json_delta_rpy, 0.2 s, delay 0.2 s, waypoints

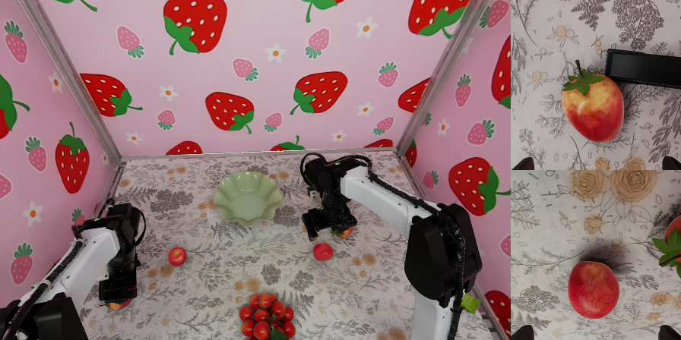R 325 -162 103, -8 -1 -100, 23 -97 0, 86. L 217 388 92, -9 33 -94, 96 27 0, 86. Camera -48 43 804, 67 -2 -75, -4 -100 -2

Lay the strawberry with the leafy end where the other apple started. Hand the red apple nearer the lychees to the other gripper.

{"right": {"position": {"x": -6.1, "y": 7.1, "z": -44.3}, "rotation": {"roll": -0.5, "pitch": 2.9, "yaw": 3.9}}, "left": {"position": {"x": 11.7, "y": 14.9, "z": -36.7}, "rotation": {"roll": -0.2, "pitch": 0.1, "yaw": -0.2}, "grip": 0.91}}
